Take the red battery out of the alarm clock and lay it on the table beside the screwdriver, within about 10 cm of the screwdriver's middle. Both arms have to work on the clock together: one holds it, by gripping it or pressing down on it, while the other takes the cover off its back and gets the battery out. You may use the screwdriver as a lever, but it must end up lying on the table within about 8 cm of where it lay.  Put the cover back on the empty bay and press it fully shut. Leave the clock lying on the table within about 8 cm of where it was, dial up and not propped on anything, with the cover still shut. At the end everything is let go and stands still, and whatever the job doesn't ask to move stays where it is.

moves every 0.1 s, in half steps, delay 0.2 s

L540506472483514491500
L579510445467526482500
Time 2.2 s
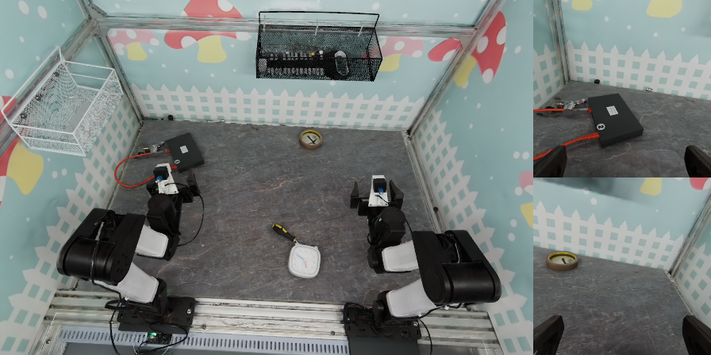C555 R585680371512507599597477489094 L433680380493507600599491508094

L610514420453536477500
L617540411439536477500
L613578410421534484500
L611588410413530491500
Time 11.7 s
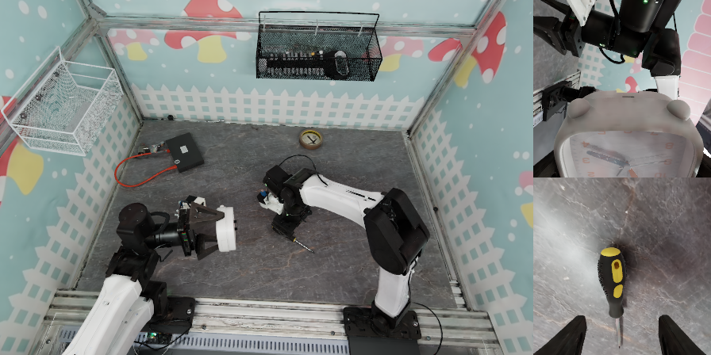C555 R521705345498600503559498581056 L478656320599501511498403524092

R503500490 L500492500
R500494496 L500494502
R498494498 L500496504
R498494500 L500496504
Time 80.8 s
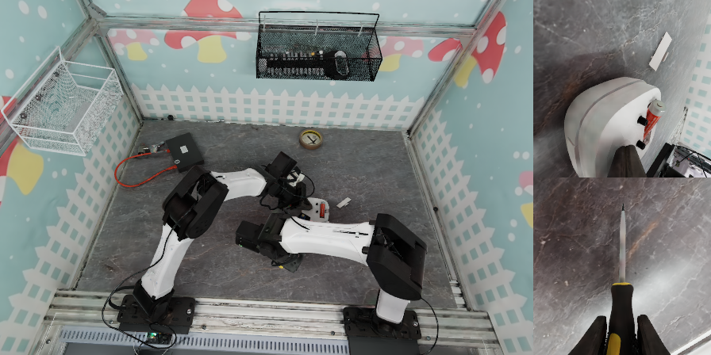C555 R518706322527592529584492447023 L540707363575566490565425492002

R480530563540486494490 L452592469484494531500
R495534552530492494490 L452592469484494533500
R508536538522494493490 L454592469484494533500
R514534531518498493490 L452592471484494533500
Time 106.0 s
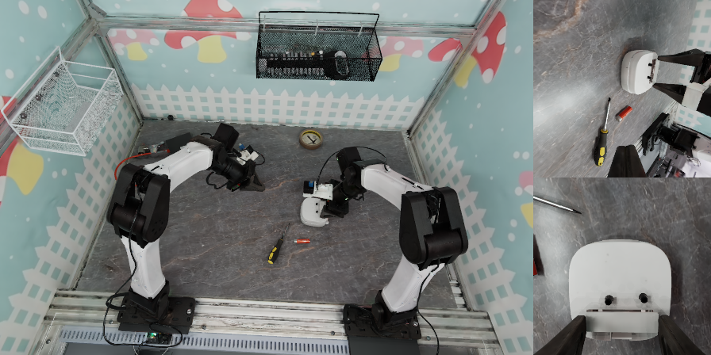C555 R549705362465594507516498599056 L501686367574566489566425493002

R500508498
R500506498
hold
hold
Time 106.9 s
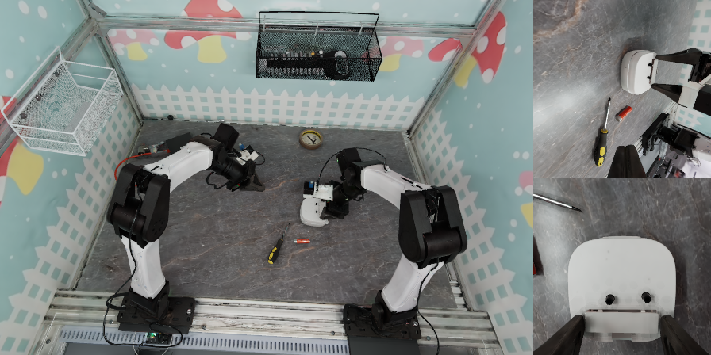C555 R550706362465594506516499599063 L501686367574566489566425493002

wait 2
R500490500500500496500
R500480500498500494500
R500478500497500482500
R502476504496502470500
R502484502494502458460
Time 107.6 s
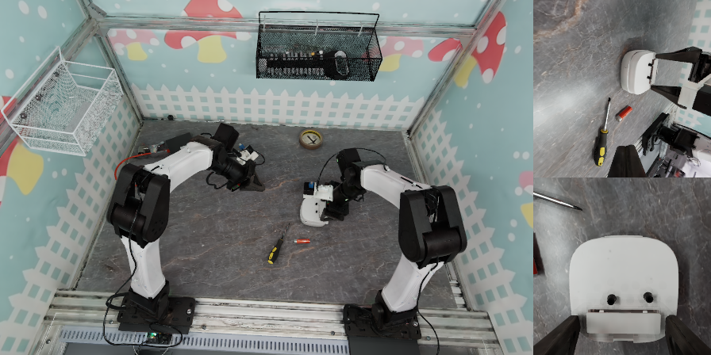C555 R550706362466594505516500599067 L501686367574566489566425493002

R506494498489504449460
R514500493489506449478
R518500493489506451500
R522500493494508462500
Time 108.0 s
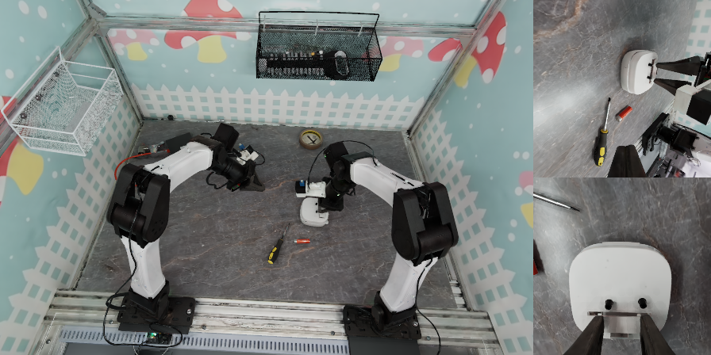C555 R547705363484599502513500599027 L501686367574566489566425493002

R522502497496506472500
R520506497499506482500
R514508499499504488500
R512512497497504490500
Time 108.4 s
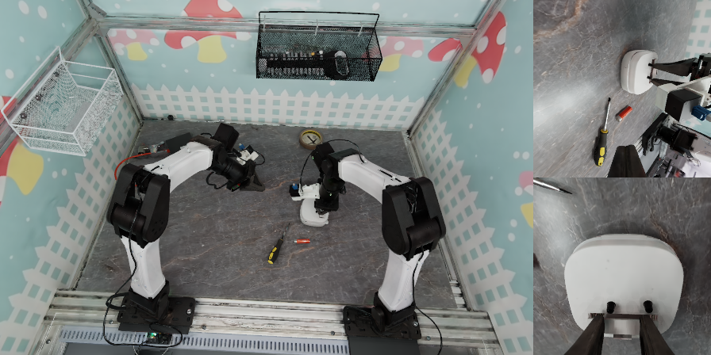C555 R549706362497600499515501599027 L501686367574566489566425493002

R512516493495502490500
R512516491495502490500
R511518489493502488500
R511518487493502490500
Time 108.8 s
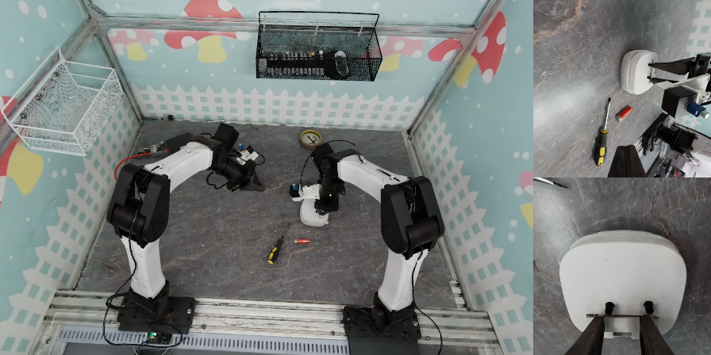C555 R549707362498600498515502599027 L501686367574566489566425493002

R513520485493502488500
R513520487493502490500
R513520487493502488500
R513520487493502490500
R513520487493502490500
R513520485493502490500
R513520487493502490500
R513518487493502490500
R513518487493502490500
R508500492496502494500
R500482498498502498500
R500470496498510498540
R498458496498520498540
R494460492500542498540
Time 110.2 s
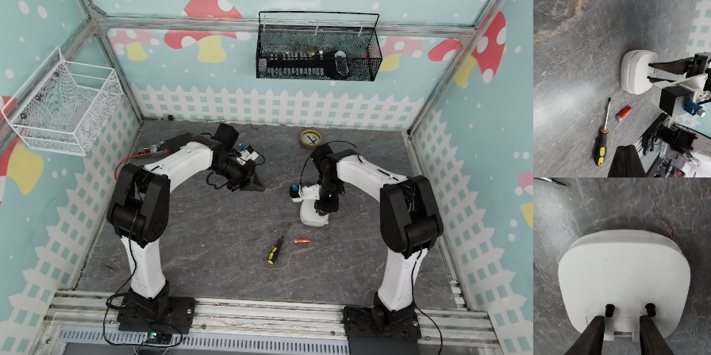C555 R549707361498600497516503599045 L501686367574566489566425493002

R491464488500560498528
R489470485500574496519
R487470483502582496505
R489470483504588496500
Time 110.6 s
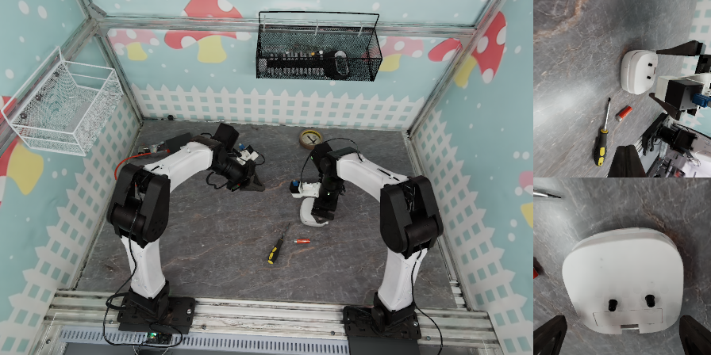C555 R548706361498600496533504594091 L501686367574566489566425493002

R491470482504590496500
R491474482504592496500
R491476482504592494500
R491476482504592494500
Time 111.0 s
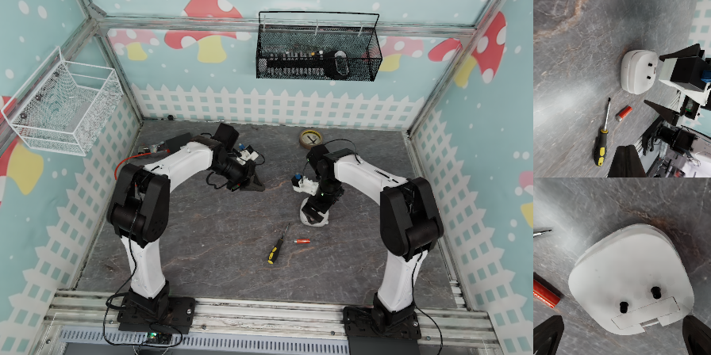C555 R546705358498600496571504570094 L501686367574566489566425493002

R491476484506592494500
R495474486506594494500
R495476486508594494500
R495476488508594494500
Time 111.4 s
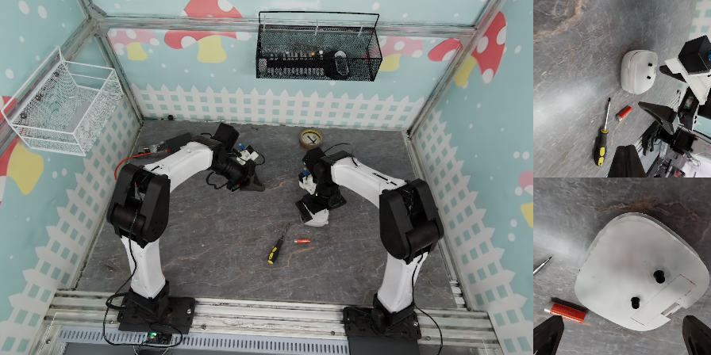C555 R544705355499600495594503535094 L501686367574566489566425493002

R493476486508594494500
R496476496510568495500
R500476500510544495500
R502476504510524495500
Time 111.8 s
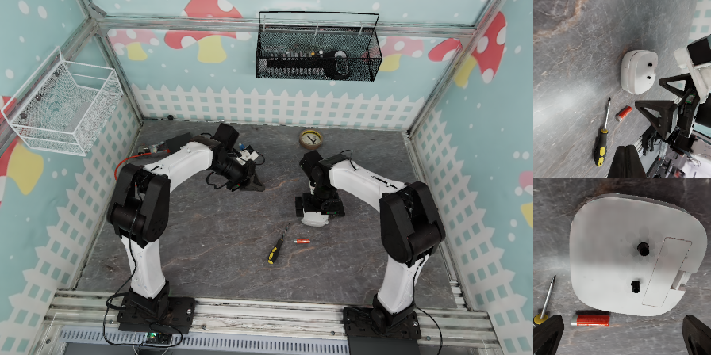C555 R543705353499600494600501498094 L501686367574566489566425493002

R502478506510512495500
R502478506510506497500
R504478506510504497500
R504480508510502497500
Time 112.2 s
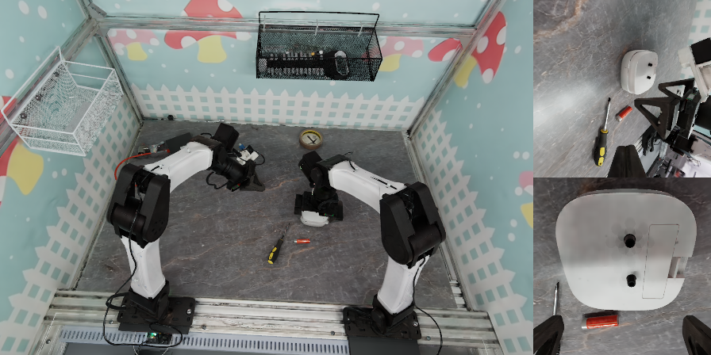C555 R542704352499600494599500485094 L501686367574566489566425493002

R504486506506502496500
R504496502
hold
hold
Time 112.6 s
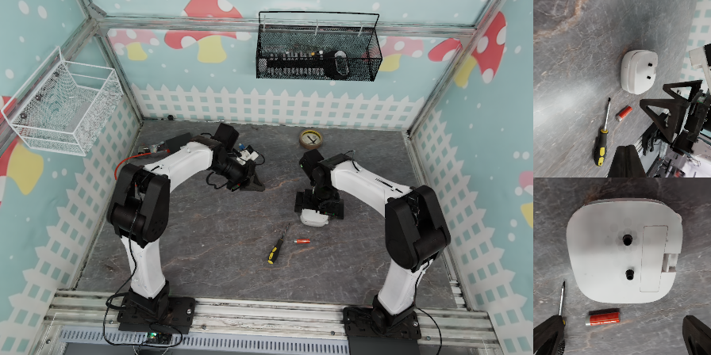C555 R542702353499600499599500483094 L501686367574566489566425493002

hold
hold
hold
hold
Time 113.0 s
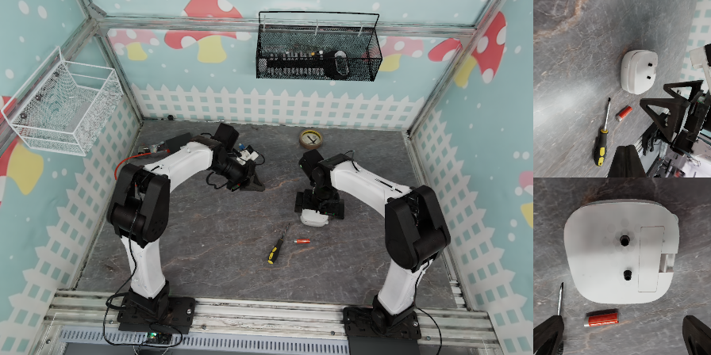C555 R543702353500600499599499483094 L501686367574566489566425493002

hold
hold
hold
hold
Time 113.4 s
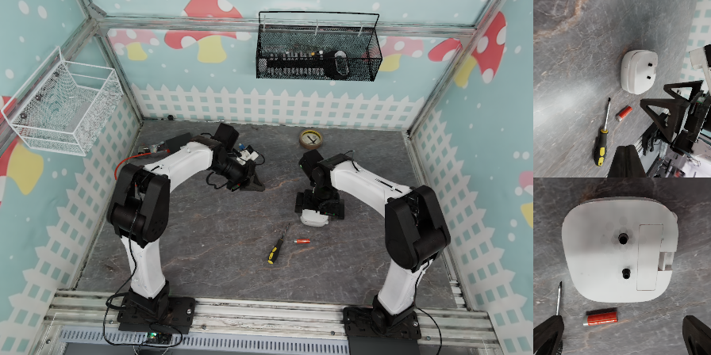C555 R543701353501600499599499483094 L501686367574566489566425493002

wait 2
R500512500
R502522500500498500500
R502532498
R504542498
R504548496
R502548498
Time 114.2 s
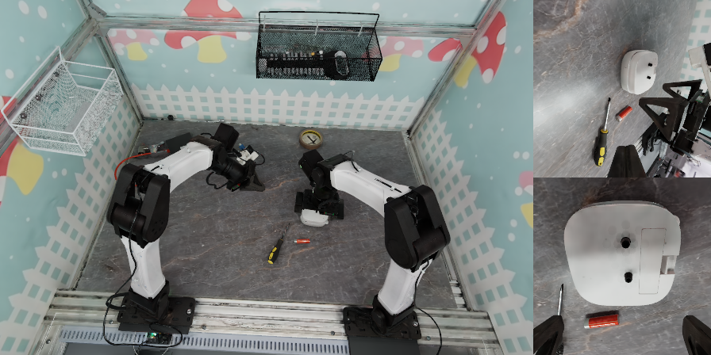C555 R543703353500600499599500483094 L501686367574566489566425493002

R502540506
R503532510
R503524522
R506518530
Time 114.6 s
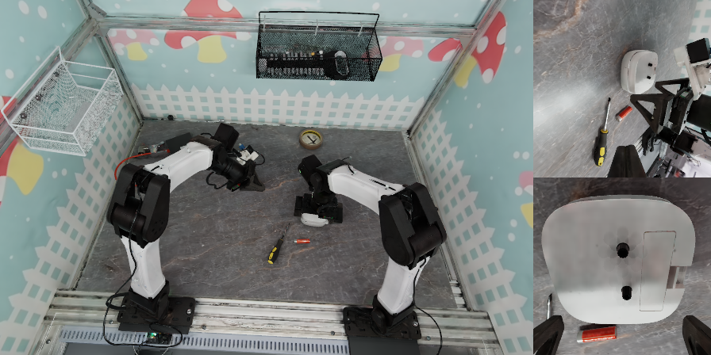C555 R543708353501600498599499483094 L501686367574566489566425493002

R505512526
R506504532
R506500528
R506502528
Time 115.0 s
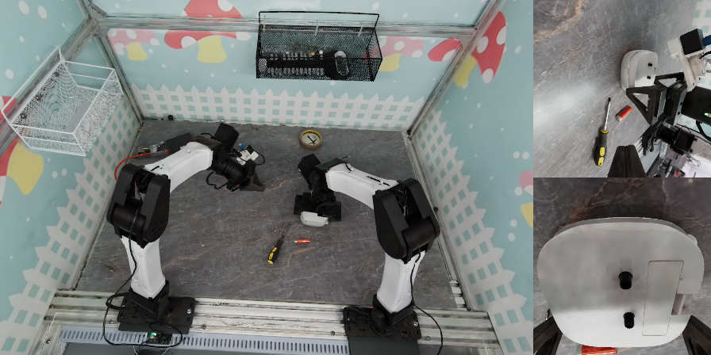C555 R543710356501600498599499484094 L501686367574566489566425493002

R507504520
R507506516
R507506516
R509506518
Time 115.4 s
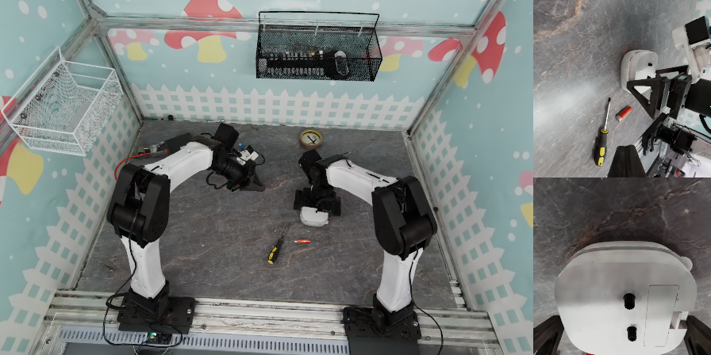C555 R543710360500600500599500484094 L501686367574566489566425493002

R509506516
R507504510
R506504504
R506504500
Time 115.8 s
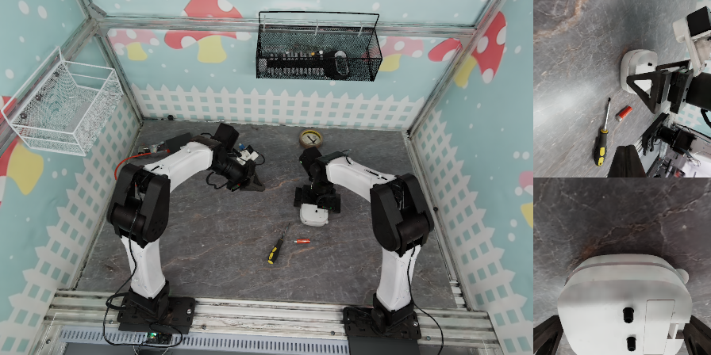C555 R544710363500600500599500484094 L501686367574566489566425493002

R506506500
R506506500
R506506500
R504504500
R504502500
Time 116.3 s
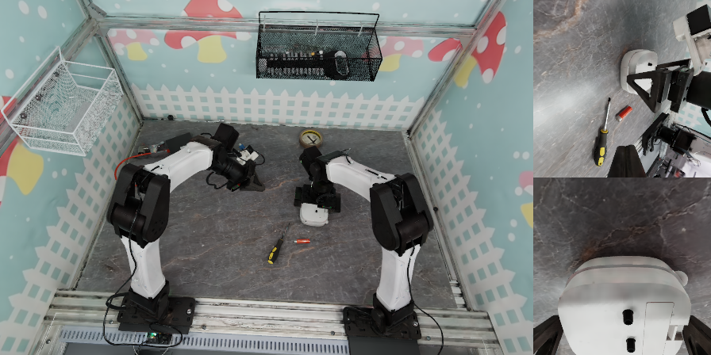C555 R544710363500600499599500484094 L501686367574566489566425493002

hold
R500502500498498500460
R500502500498500500460
R500500498500500500460
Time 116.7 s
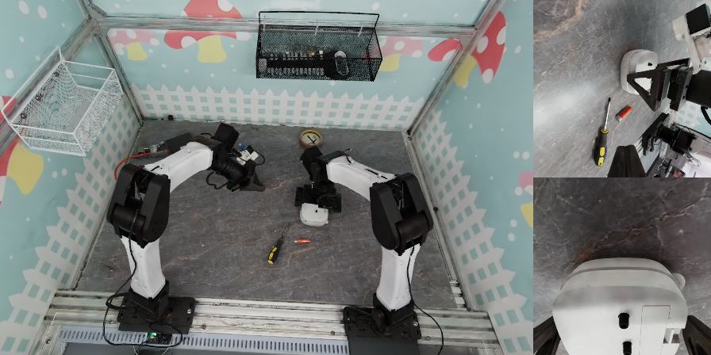C555 R544710363500600499599499485089 L501686367574566489566425493002

R500502498500500500460
R500502498500500500460
R498470498502500502490 L497484480500492492540
R496438496502498504490 L496468460499486484540
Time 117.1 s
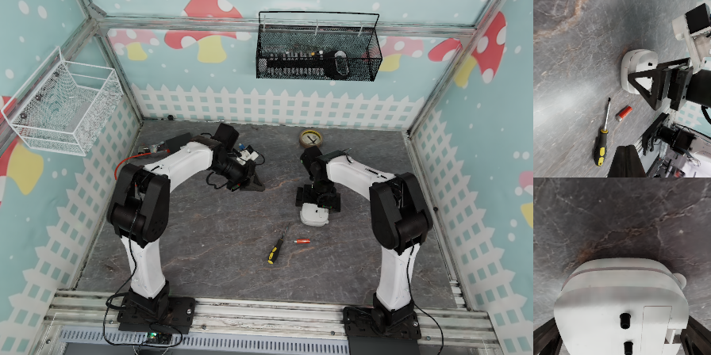C555 R544710363501600499599499485089 L501686367574566489566425493002

R487412487513494517490 L495450442499482476540
R477392479524490531490 L503424444504482468540
R466386466537484546490 L509412451506482464540
R456392462545480556490 L509420451502484462524
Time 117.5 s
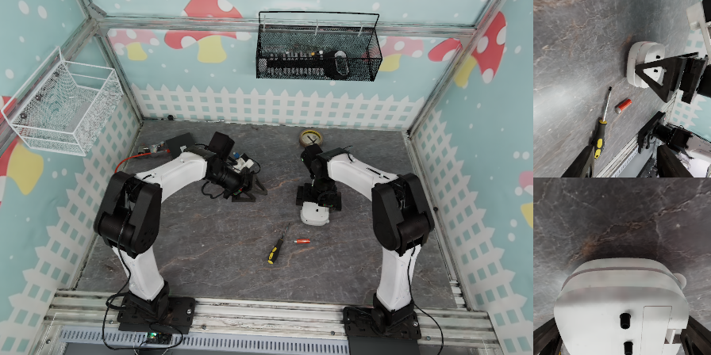C555 R544706362498600499599501486089 L499685360577563492564423500060

R448406465550474561490 L507426450498486462509
R440412471554470565490 L505428448496488462500
R435408480558466565490 L505424448496490462500
R433402484562464567490 L505422446496494462500
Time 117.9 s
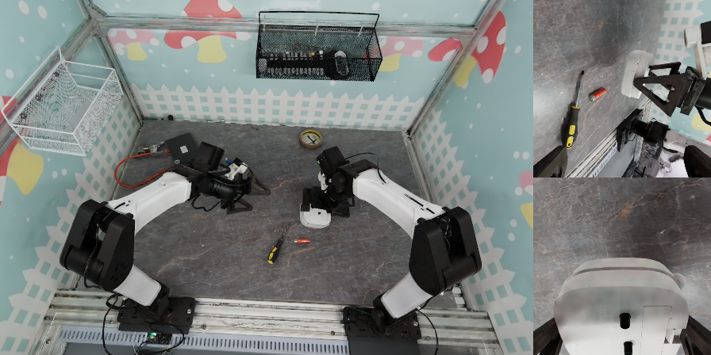C555 R541692352476596514597525496089 L498676351586551499551414505093

R431394484566460564490 L503424444496496462500
R433390482568458564490 L503426442494500462500
R433386480570456562490 L501428440492502462500
R435384478571454560490 L501426440492504462500
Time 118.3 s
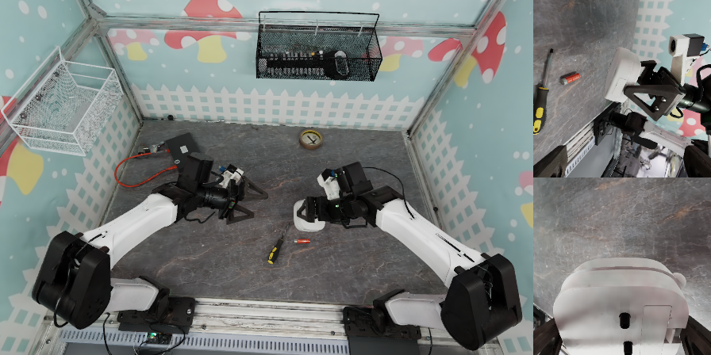C555 R535684345448581528586548518089 L498668342593537502537408510093

R435380476573452558490 L499426438492506464500
R436378472575452556490 L498426436492508466500
R438374467579450554490 L496426436492510466500
R442370461581450554490 L496428436492512468500
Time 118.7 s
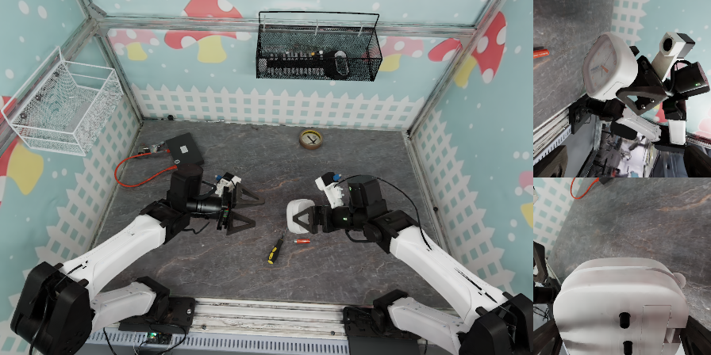C555 R527673339423554534564559549089 L498658331598521499521404516093

R443368455585448551490 L494430434492514470500
R445366449587448549490 L494430434492516470500
R449370447585450545490 L493448454497512478500
R453376447583454543490 L495466474499508486500
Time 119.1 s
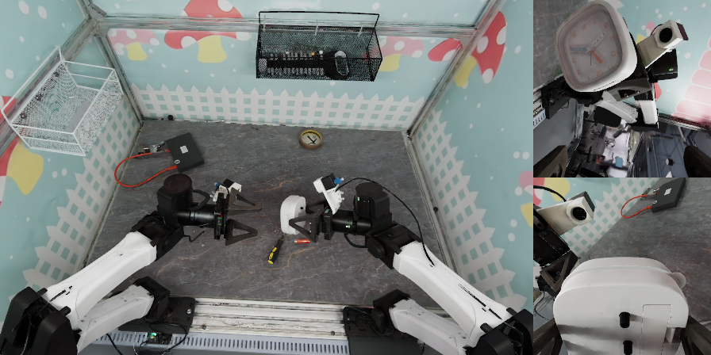C555 R522664335410532530543554572089 L497651323599509493510403520093

R457396456568464534490 L497480490502502492500
R462418466556474527490 L498488492502502494500
R477438475539484520490 L498490494504500494500
R487446483531490516490 L498490494506500494500
